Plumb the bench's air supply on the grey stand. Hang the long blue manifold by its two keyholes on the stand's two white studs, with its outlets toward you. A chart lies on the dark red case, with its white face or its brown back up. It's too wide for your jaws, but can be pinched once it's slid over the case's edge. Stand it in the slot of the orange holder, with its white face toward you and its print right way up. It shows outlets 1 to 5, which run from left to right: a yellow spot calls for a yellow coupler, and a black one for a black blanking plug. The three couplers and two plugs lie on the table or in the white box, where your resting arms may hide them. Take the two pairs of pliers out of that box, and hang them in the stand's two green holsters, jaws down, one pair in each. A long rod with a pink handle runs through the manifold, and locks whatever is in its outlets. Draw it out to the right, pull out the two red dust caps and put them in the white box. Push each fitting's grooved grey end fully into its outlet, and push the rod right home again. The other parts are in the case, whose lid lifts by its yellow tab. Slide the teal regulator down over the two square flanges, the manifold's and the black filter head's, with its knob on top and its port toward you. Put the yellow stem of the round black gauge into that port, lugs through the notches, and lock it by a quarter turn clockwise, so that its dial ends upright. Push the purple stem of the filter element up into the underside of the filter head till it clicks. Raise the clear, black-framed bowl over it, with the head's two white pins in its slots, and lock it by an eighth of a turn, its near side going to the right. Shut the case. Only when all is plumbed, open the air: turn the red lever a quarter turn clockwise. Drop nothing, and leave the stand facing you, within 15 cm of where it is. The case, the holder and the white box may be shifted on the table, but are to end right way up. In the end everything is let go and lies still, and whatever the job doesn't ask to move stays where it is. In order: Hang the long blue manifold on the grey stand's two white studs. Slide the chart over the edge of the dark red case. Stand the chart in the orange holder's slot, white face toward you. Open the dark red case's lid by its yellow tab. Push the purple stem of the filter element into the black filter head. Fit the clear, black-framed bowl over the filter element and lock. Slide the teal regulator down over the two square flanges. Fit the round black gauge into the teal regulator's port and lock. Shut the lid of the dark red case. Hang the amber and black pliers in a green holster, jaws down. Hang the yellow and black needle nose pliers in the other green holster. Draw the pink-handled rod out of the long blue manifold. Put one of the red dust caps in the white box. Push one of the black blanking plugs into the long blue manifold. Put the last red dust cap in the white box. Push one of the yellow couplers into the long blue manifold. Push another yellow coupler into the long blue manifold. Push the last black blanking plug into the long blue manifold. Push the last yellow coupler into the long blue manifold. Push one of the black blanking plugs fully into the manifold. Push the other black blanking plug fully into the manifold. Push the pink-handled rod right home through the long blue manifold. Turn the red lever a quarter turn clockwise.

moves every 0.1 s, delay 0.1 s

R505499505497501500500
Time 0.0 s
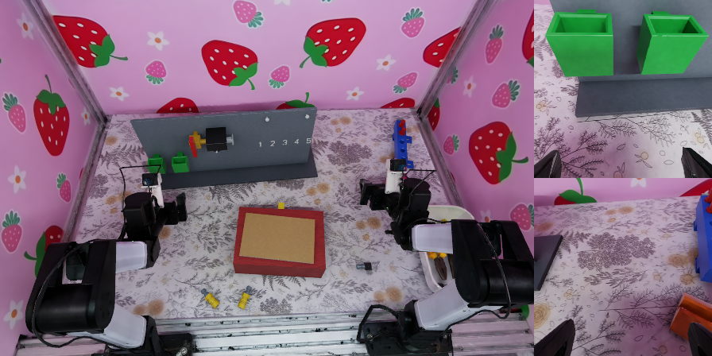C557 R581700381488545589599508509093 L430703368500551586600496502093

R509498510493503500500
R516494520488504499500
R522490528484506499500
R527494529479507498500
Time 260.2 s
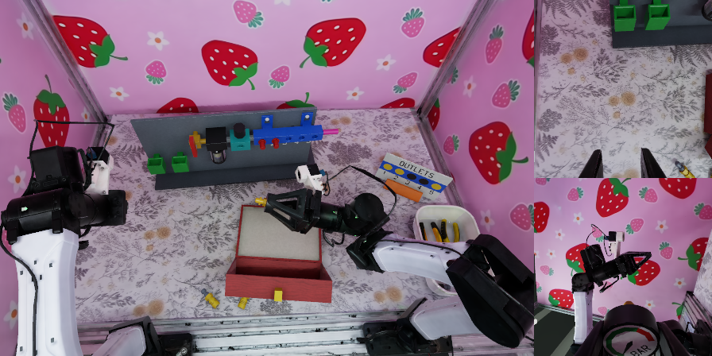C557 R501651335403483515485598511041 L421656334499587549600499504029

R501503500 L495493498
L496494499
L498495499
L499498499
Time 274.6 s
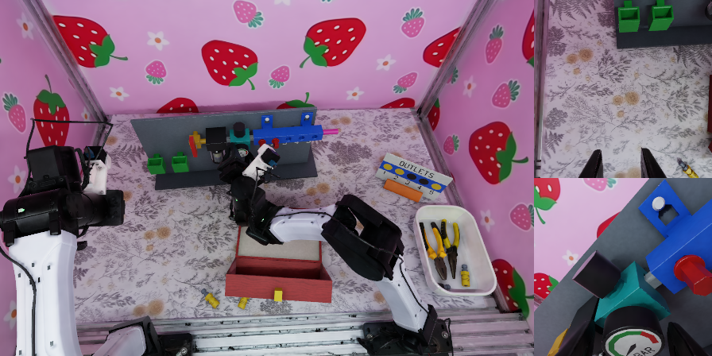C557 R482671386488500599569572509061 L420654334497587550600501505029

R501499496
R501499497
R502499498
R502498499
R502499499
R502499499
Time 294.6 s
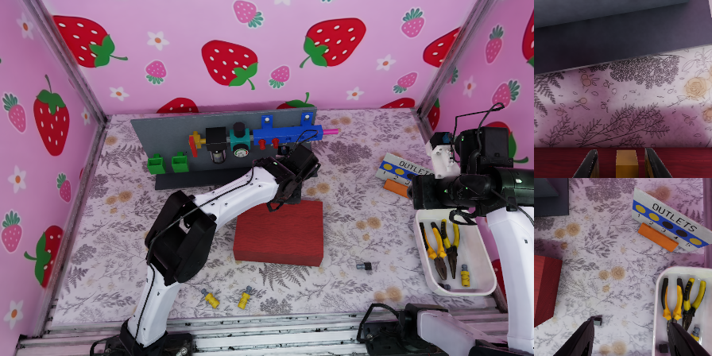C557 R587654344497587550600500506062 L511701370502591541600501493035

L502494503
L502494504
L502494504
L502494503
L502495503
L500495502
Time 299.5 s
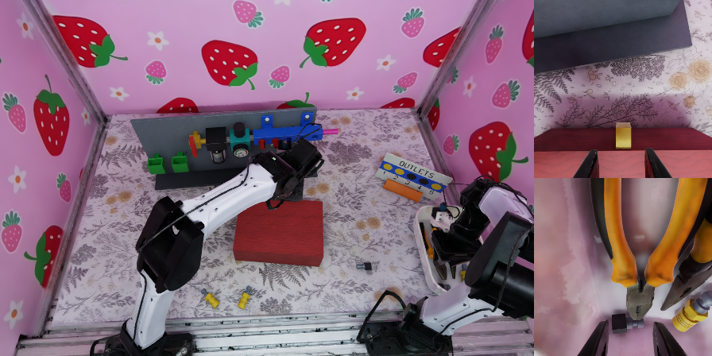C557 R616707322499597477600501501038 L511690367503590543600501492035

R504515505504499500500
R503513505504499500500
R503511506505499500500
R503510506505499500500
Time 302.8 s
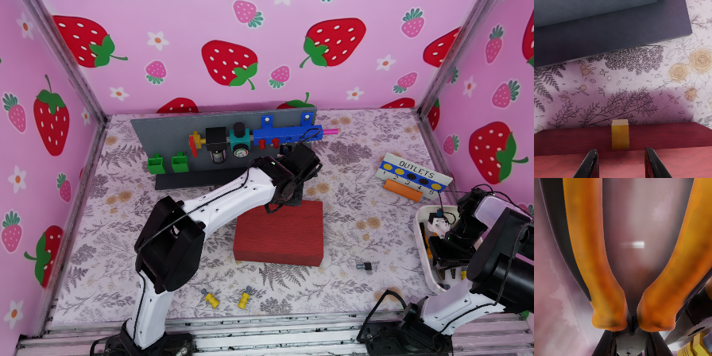C557 R616713321498598479600503502023 L512693364511591540598495483035

R495440509506495501490 L527429499513533467500
R479441515513486505490 L527425495518537467511
R462446519518478510490 L527427490520539469511
R446451523522471515490 L523432486522537472526
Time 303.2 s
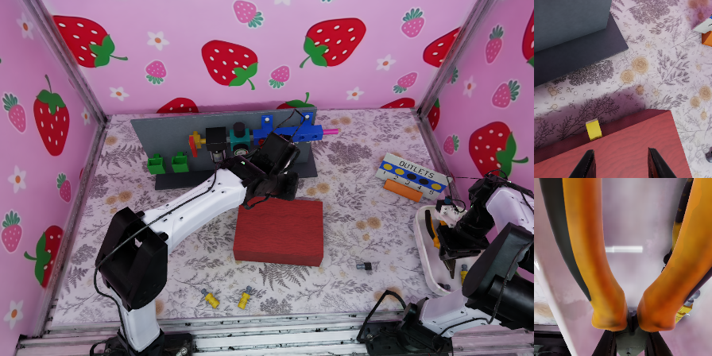C557 R613698325497599489599504511023 L516677363547579540585472455046

R440453526526467517490 L520433485523534474521
R437453528528466518490 L515431480526533476529
R435452528529466518490 L510428477529533476518
R433450527530466519490 L504425471533534476513
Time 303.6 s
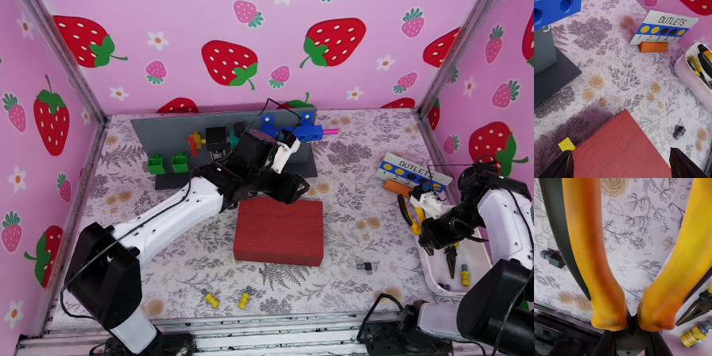C557 R594688331481598507588513545023 L519664357572560535562467429083

R431449526530466519490 L500423467536535476500
R430448524531466520490 L496425461539534477500
R428446522531465521490 L494427457541534477500
R428445519532465522490 L489433452542533478500
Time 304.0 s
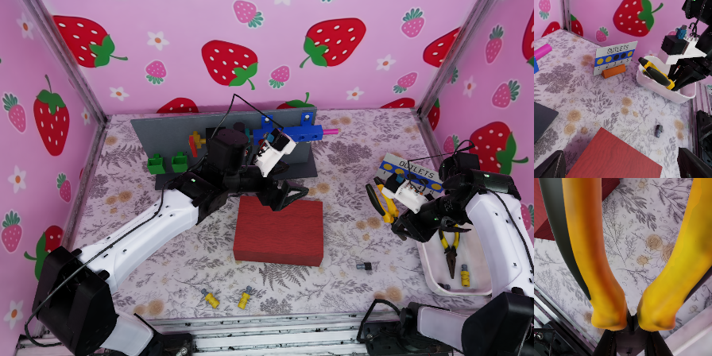C557 R574678335460590517564515575023 L517649348590536525533482407087

R427443518534465523490 L486436449543533479500
R428441515535465525490 L497445453539528482500
R429438512535465526490 L510453459534524485500
R433436508535466527490 L516466471524516489500
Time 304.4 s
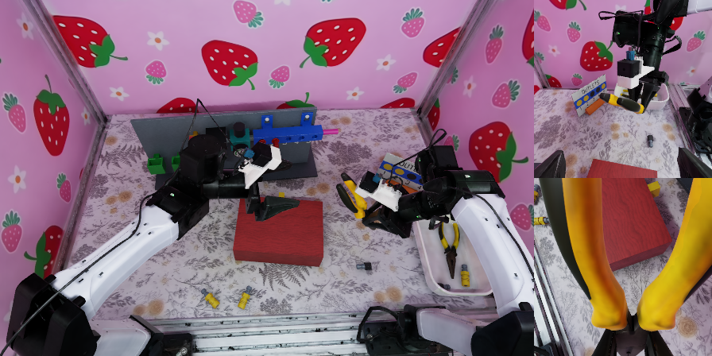C557 R554669336438577516532506595023 L515636338598515510509510401087

R436436504534466528490 L516477480516511493500
R449442503529472525490 L509485488510507495500
R460449503525478521490 L504488494507504496500
R474458506519486516490 L501488496506503497500
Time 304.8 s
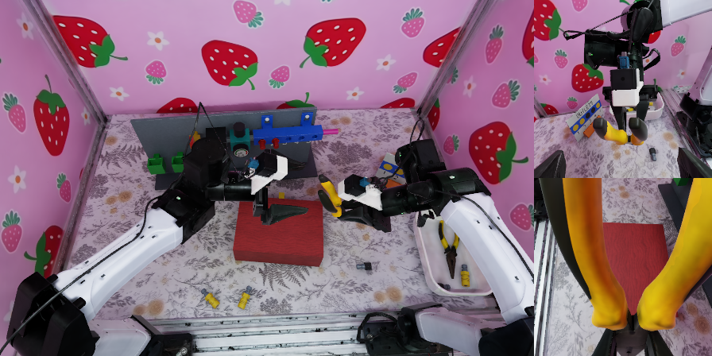C557 R539660335421561510505490599023 L519634334599511505503519402087

R483466506514491512490 L500488495505503497500
R489470506512494510490 L500489495505503497500
R490472506510495509490 L500489495504503497500
R491473506510496509490 L500490495504503498500
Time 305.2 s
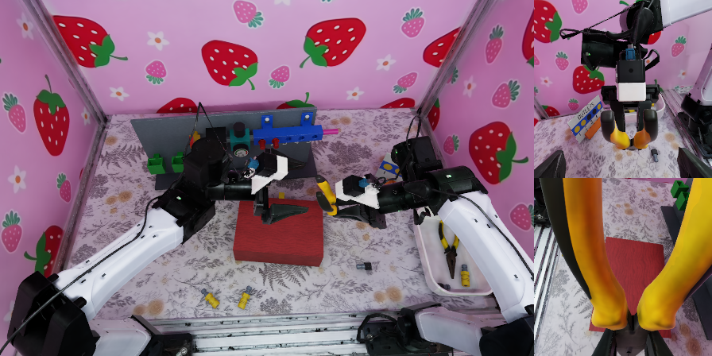C557 R537658335419557509501486599023 L519633334599509505503521402087

R491473506509497508490 L500492496503503498500
R492476505508497507490 L500493497502502499500
R494483502506498505490 L500493498
R497492500503498503490 L500494499
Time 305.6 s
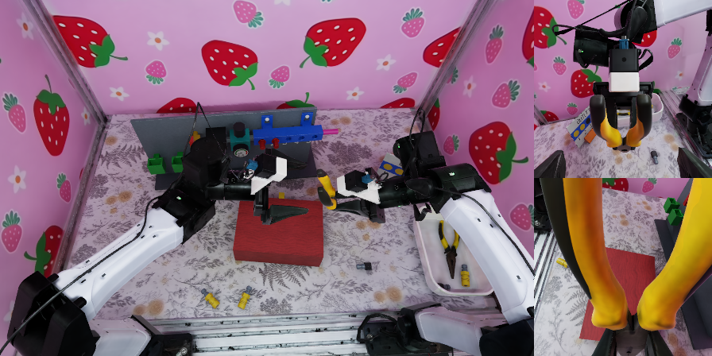C557 R535652337415551511499479598023 L519632333600508502500523403087

R499498498 L500496500
hold
hold
hold
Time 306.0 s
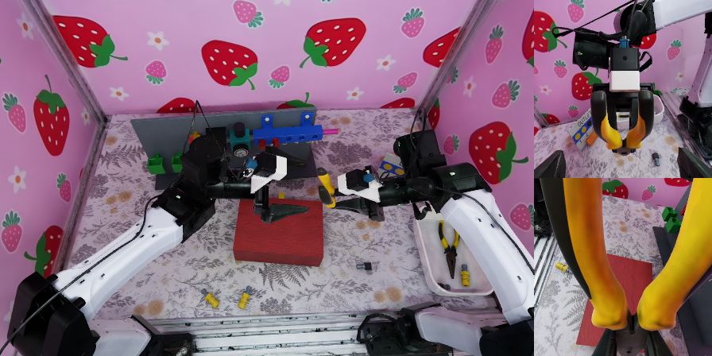C557 R534651337414550510499478597023 L519631333600508502500523403087

hold
hold
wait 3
R501502500
R501502500
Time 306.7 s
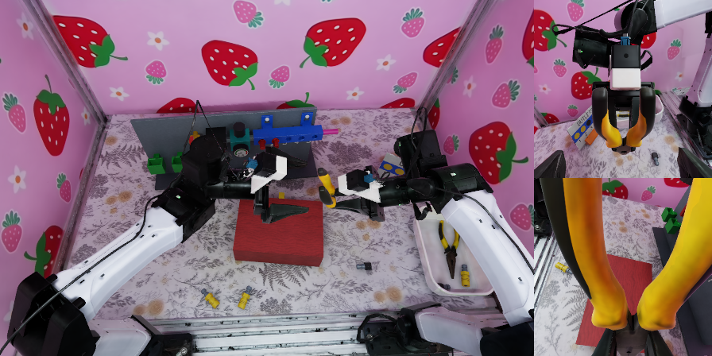C557 R534651336414550510498477597023 L519631333600508502500523403087

R501502500
R501502500 L502499500
R501502500 L504499500
L510500500
L516501501499499499500
L520503503
L520505506497498499500
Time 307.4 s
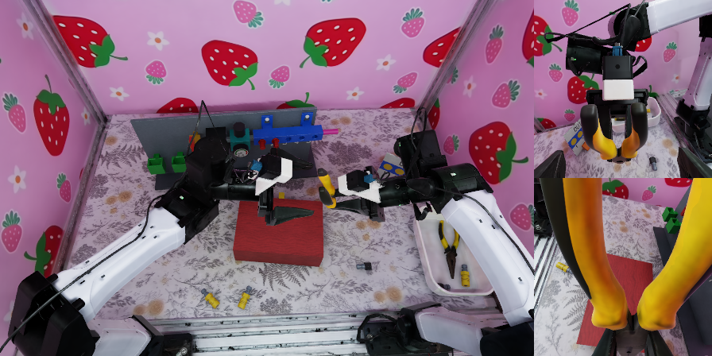C557 R534651336414550510498478597023 L523630330600507499497524403087

L517504508497497499500
L514501508498497499500
L512500507499497498500
L512500507499498498500
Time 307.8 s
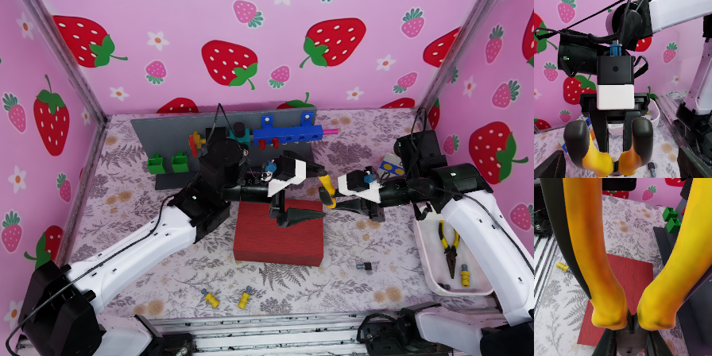C557 R534651336414550510498478597023 L528631330600508499497522403087

L511502507498498499500
L509502508498498499500
L508501507498498499500
L508501506
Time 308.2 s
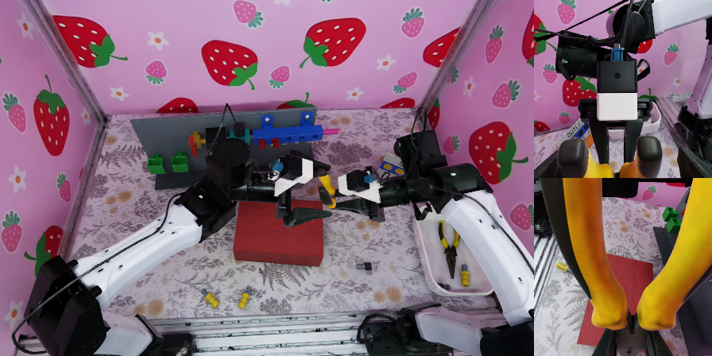C557 R534651336414550510498478597023 L530631330600507499498521402087

L507502506
L505502506
L503503506
L503502506
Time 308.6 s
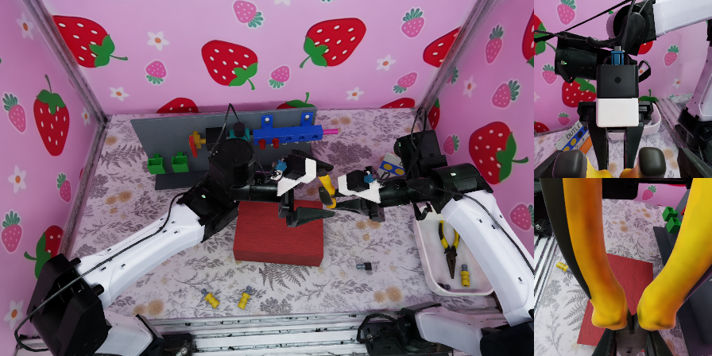C557 R534651336414550510498478597023 L531630330600507499498521402087

L503502506
L503502506
L502502505
L502502503
L501500502
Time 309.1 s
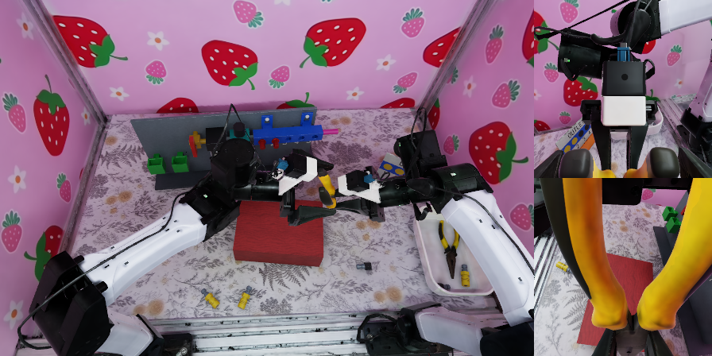C557 R534651336414550510498478597023 L532631332600507500499520402087

hold
hold
hold
hold
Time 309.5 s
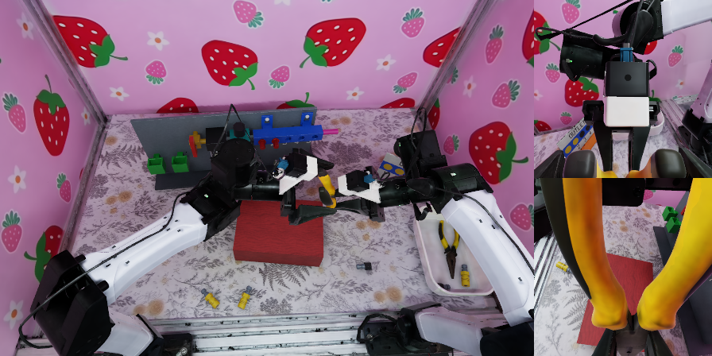C557 R534651336414550510498478597023 L532631332600506501499520402087

L500500500500500500460
L500500500500500500460
L500500500500500500460
L499500500500499500460
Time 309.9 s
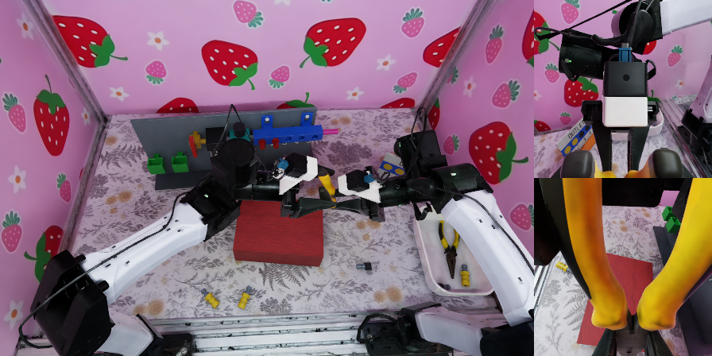C557 R534651336414550510499478597023 L532631332600506500499520402059

L499500500500499500460
L500500500500499500460
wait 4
R500500500500500500515
R500500500500500500515
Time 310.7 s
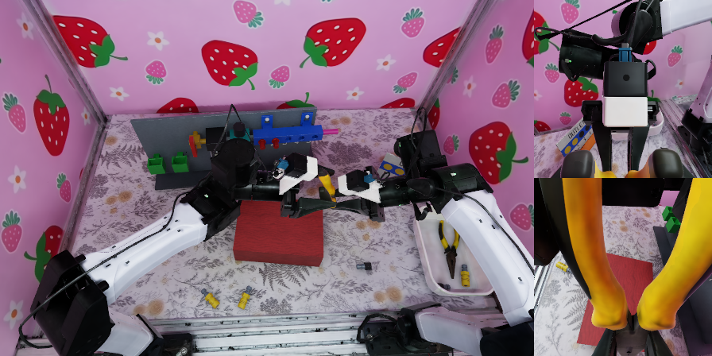C557 R535651336414550510499478597024 L532631332600506500499520402059

R500500500500500500514
L498499499
L498498497
L498497497502502499490
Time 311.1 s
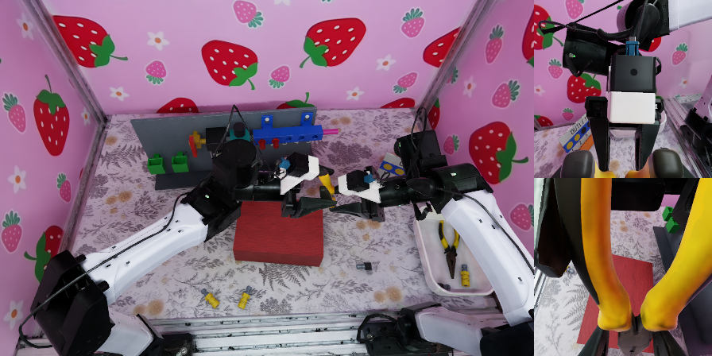C557 R534651336414550510498478597037 L532632333600508503502519402059

L499496497502502499490
L499495497502502499490
L499495497502502499490
L499495498
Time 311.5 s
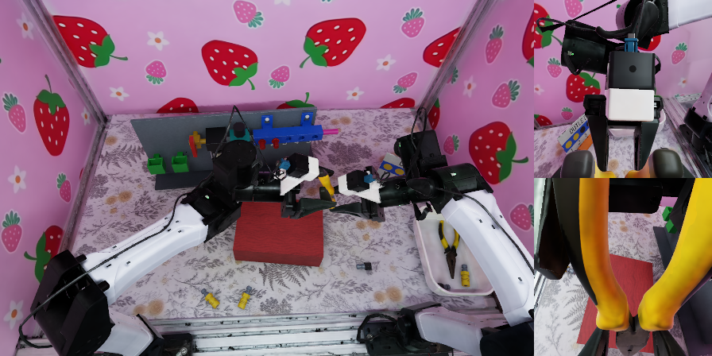C557 R534651336414550510498478597037 L532633332600508502501518402059

L499495498
L500495499
L500495499
L500495500
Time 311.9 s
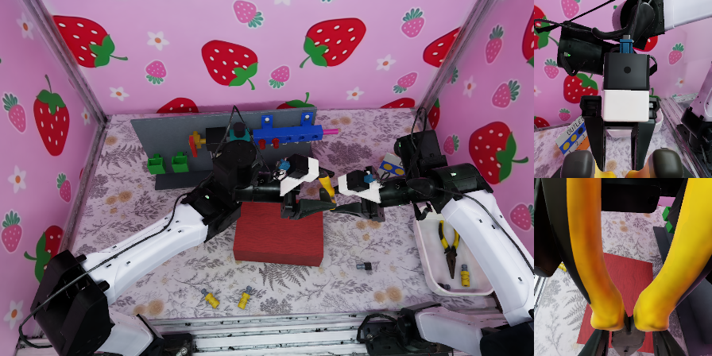C557 R534651336414550510498478597037 L532633332600508501500519402059

L500495500
L500496500
L500496500
L499496500
L499496501
L500496500
L500496500
L500496500
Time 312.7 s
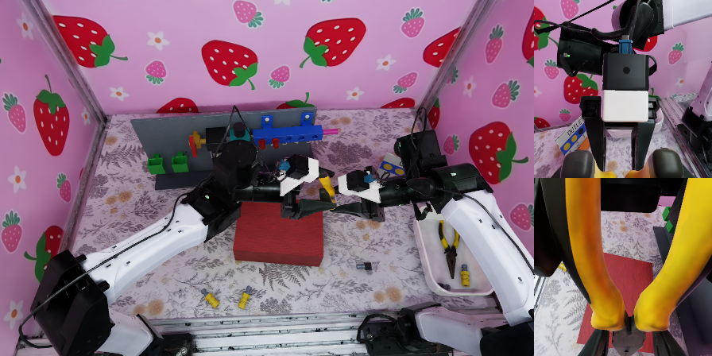C557 R534651336414550510498478597037 L532632332600508501500519402059

L499497501
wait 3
R504498500
R509495500
R519489497
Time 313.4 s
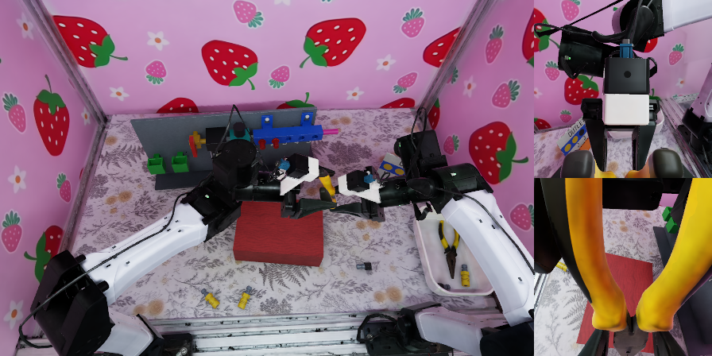C557 R535651336414550511498477597037 L532632332600507501500520402059

R528483495499500500500
R537483492495508499500
R541486488491514499500
R537496488486524497500
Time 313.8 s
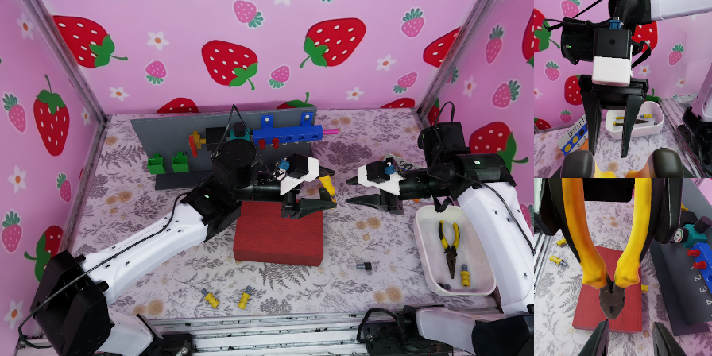C557 R547646339416551519508477597037 L532632332600507501500520402059

R531500490484531496500
R527505493482537495500
R529512499479541495500
R533517507478545494500
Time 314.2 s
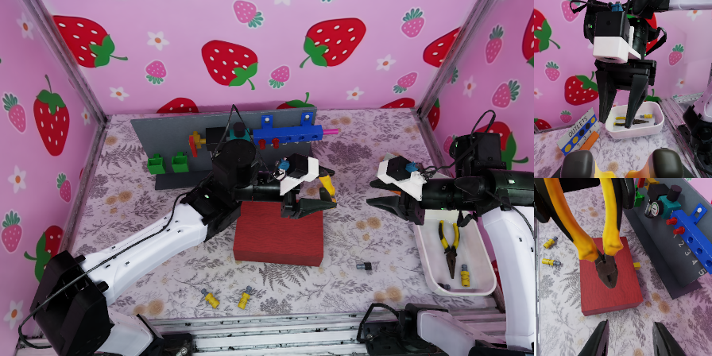C557 R555644336427557537536487592037 L532632332600507501500520402059

R535518512478547494500
R537518513479549493500
R538516512480550493500
R541516512481550492500
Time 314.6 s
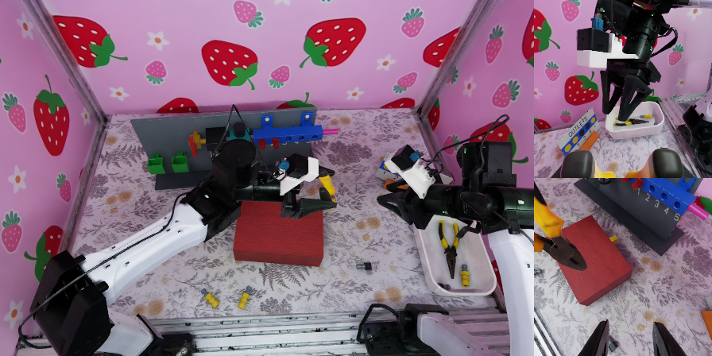C557 R563648339449570550571501570037 L532631332600507501500520402059

R546513512483551492500
R555511514485550491500
R561512513485549491500
R555512509488540492500
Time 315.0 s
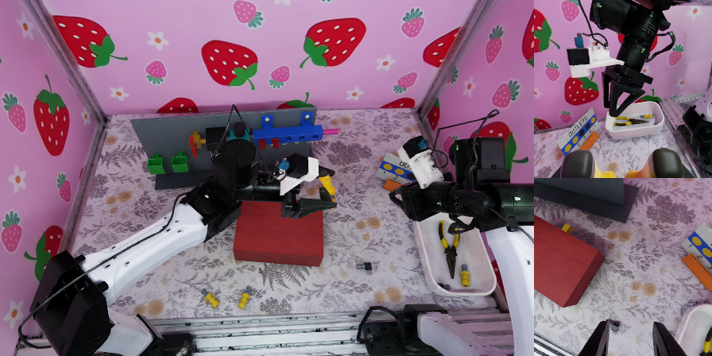C557 R575652343478582553594504533037 L532631332600507501500520402059

R546510505491532493500
R530504500495520495500 L498493498499499500490
R518499499498512496500 L495486497499497500490
R511497499499507497500 L487468493497492500490
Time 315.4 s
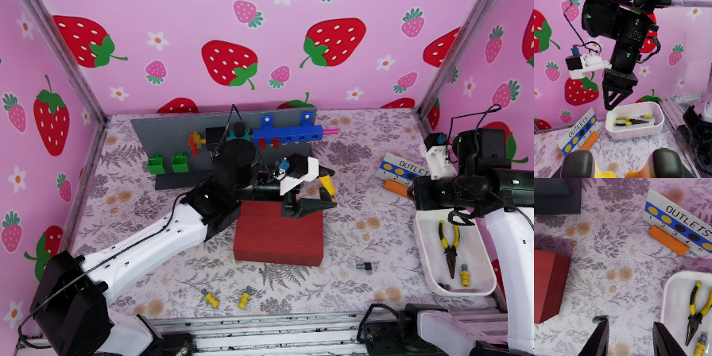C557 R585655345493586550600503510037 L532630331600507501500520402059

R508498499500505497500 L479453492495487501490
R508498499500504497500 L474443490493484502490
R507498499500503497500 L472442490491482504490
R506498499500503497500 L469452495487478506490
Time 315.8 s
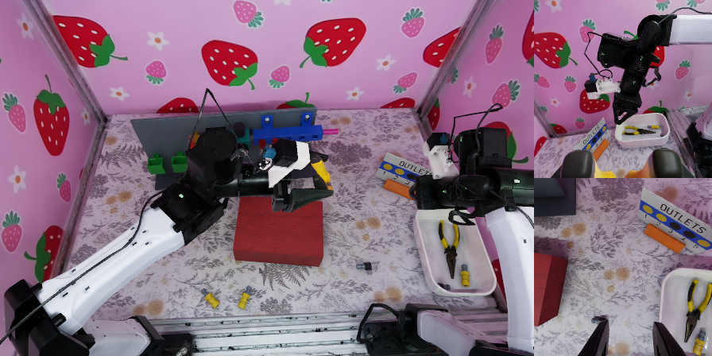C557 R586655345495587550600502507037 L524606326599501513512523404059

R504498500 L468465502483475509490
R502499500 L479495510483480510490
L491518514484486510490
L502536516486492510490
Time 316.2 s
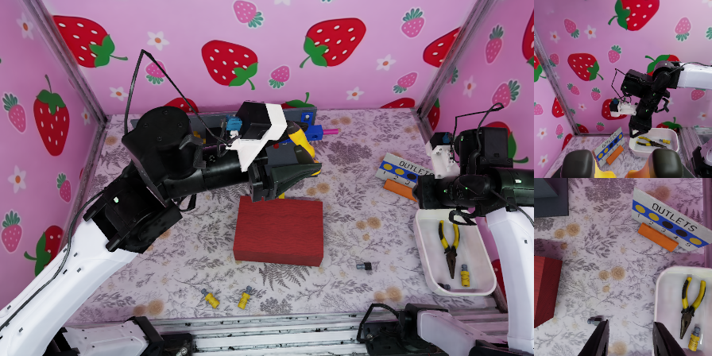C557 R587654344498587550600500505037 L515588323596500529529519406059

L507538516487495510490
L508530513491497507490
L508526512492497506490
L507521510494498504490
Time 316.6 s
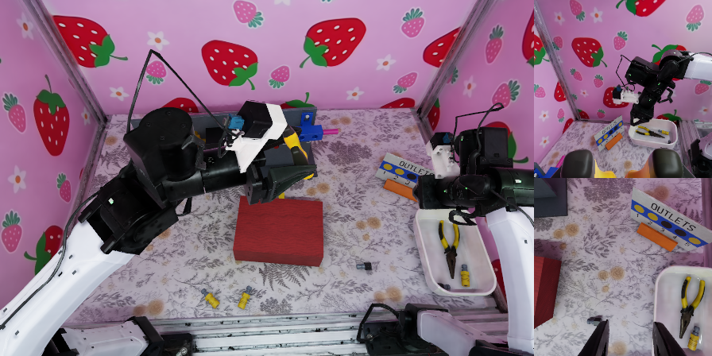C557 R587654344498587550600500505037 L515593325594508532531514406059

L505516506496499503490
L503508502
hold
L500497498
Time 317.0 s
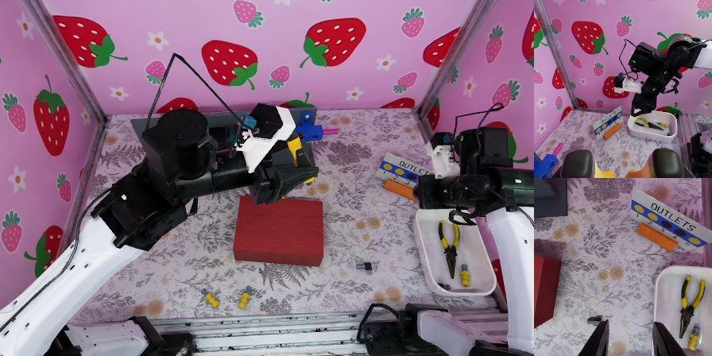C557 R587654344498587550600500505037 L516598327593513533532511406059

L500497498
L500497499
L500497499
L500497499
L500497500
L500497500
L499497500
L499497500
L480486507497488501490
L460475514494477502490
L440473524491467503490
L429478529489461503490
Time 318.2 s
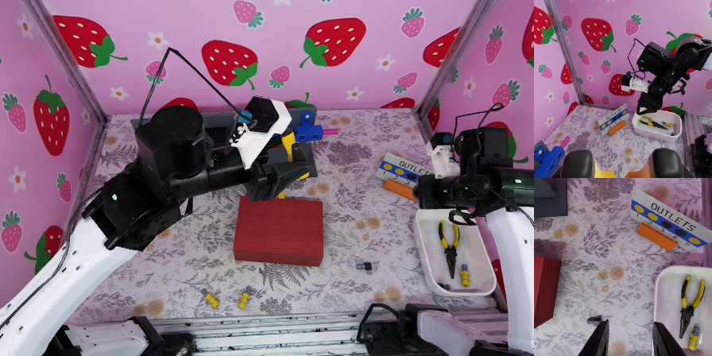C557 R587654344498587550600500505037 L512594329590514542541509409059

L424498538485458505490
L425515541482457507490
L428526544482459507490
L431532545482460507490
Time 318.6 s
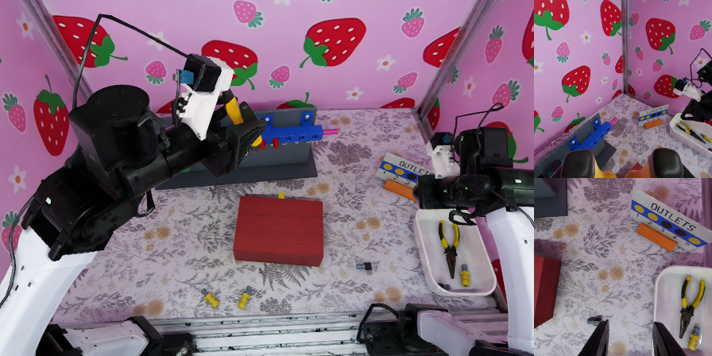C557 R587654344498587550600500505037 L488588341563521575576502435059

L435537546483463507490
L437538545485466506490
L441539543487470504490
L444540541489473503490
